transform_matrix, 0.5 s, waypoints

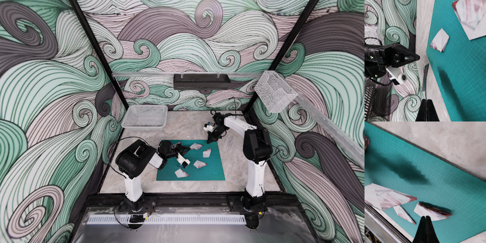R 362 -133 67, -18 43 -88, 33 -82 -47, 0. L 307 14 77, 37 -89 -26, -11 24 -96, 1. Camera -58 59 800, 65 0 -76, 0 -100 0
right matrix: 0.927 0.327 -0.182 0.362 0.374 -0.821 0.431 -0.133 -0.009 -0.468 -0.884 0.067; gripper: 0.000
left matrix: -0.922 -0.112 0.371 0.307 -0.387 0.240 -0.890 0.014 0.010 -0.964 -0.264 0.077; gripper: 0.001

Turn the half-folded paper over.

right matrix: 0.921 0.340 -0.191 0.361 0.390 -0.816 0.427 -0.120 -0.011 -0.468 -0.884 0.030
left matrix: -0.922 -0.113 0.371 0.306 -0.388 0.239 -0.890 0.014 0.012 -0.964 -0.264 0.075; gripper: 0.000
